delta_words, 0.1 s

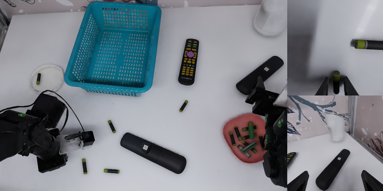R 339 597 344, 26 16 95, 96 10 -28, 87. L -264 710 181, 0 100 -1, 32 -1 -95, 23. Camera 724, -3 88 47, 100 3 0

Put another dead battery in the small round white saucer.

R right 0 L right 0 tipaway 0 close 3
